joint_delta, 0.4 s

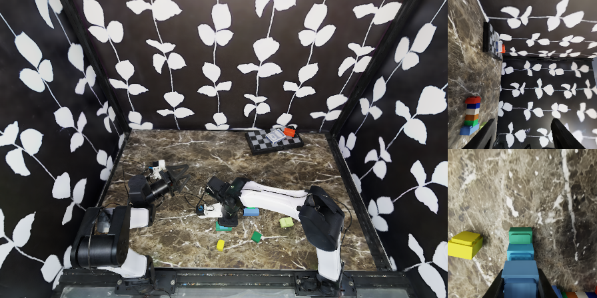R joints 59 113 84 -53 -5 -32, 202 40 69, 0 16 -99, 100 0 0, 31. L joints 3 87 21 65 54 -89, 337 188 196, 63 -78 -1, 2 1 100, 60. Camera -125 52 898, 64 -1 -77, 0 -100 1

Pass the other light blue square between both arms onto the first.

R501504497514493487469 L500500500499500500500
